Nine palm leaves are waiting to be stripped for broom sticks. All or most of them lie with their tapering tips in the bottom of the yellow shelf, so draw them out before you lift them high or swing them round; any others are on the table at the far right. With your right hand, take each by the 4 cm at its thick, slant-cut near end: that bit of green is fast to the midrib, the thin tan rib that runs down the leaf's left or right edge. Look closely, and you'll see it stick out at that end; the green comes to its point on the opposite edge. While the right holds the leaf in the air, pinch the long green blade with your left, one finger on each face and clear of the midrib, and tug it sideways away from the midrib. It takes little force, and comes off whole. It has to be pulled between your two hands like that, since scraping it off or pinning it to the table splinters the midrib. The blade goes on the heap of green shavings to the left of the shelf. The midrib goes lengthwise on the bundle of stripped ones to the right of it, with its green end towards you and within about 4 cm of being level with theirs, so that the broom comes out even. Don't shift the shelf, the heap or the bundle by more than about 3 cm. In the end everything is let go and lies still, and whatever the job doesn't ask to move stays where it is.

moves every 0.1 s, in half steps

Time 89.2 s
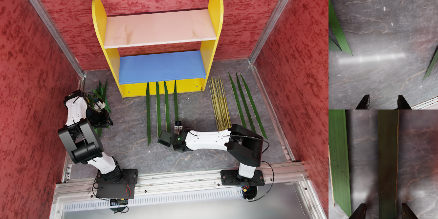C561 R514735331504595533600494506037 L420717351535594499592465517030

R508510497 L507494507505498494500
R510510497 L507494507504498496500
R510510497 L507494507504500496500
R508508497 L505494507504500496500
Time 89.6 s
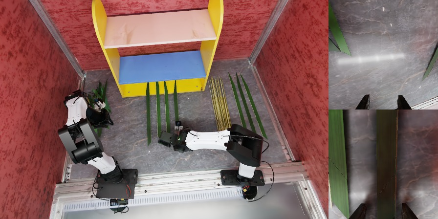C561 R514735330504595532600494506037 L420716351536593500592465518030

R506506499 L506494505
R506506499 L504496504
R506506499 L502496502
R506506497
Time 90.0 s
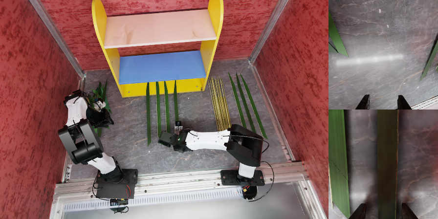C561 R514735331504594533600494505037 L421716351537593501591463518030

R504506496
R506506497
R506506497498500498481 L527498493503494494500
R506506497498500498481 L557496488505490490500
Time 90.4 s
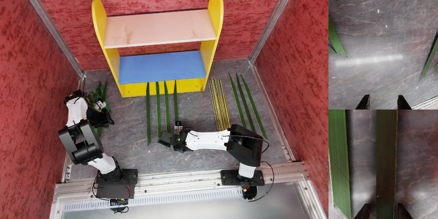C561 R514736331503594533600495505025 L423716351538592502591462518030

R509504495498500498490 L562496486505490488500
R509504495496500498479 L569492489505486486500
R509504495496500498479 L571494491506482484500
R509506495496500498480 L582496486504478482500
